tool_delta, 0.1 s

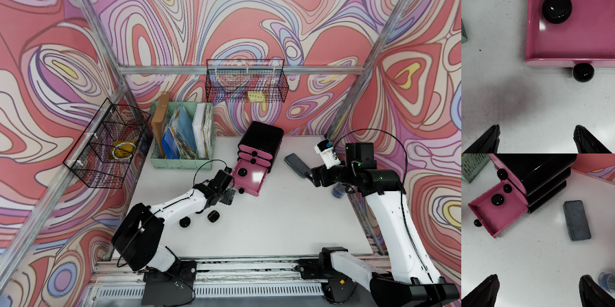R 320 589 408, -27 73 63, 92 0 39, 73. L -36 787 429, 17 82 54, 92 6 -39, 68. Camera 881, 0 77 64, 100 0 0

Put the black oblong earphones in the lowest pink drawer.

R500500500500500500501 L470502483483498515501
